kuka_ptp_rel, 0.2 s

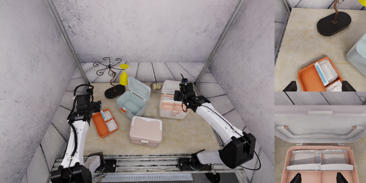R joints 18 80 72 -34 20 17, 398 -237 261, 77 -10 -63, -13 -99 0, 50. L joints 10 62 56 -35 5 3, 329 349 245, 75 5 -65, 7 -100 0, 59. Camera -121 75 900, 65 -2 -76, -2 -100 1

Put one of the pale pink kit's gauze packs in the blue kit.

R: PTP_REL {A1 0.66, A2 -0.89, A3 -0.22, A4 -1.28, A5 0.30, A6 0.75}
R: GRIP(50.8)
L: GRIP(59.7)
